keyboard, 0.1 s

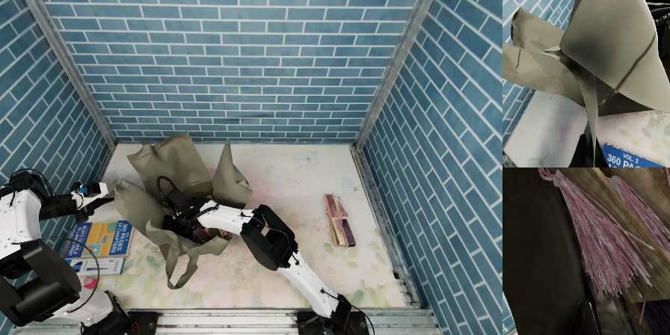R -282 852 395, -63 78 -5, 77 63 8, 0. L -403 647 419, 66 52 54, 36 40 -84, 5. Camera 880, 1 77 64, 100 -1 0

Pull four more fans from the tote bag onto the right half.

L> a3 f1 s1 q1 x2
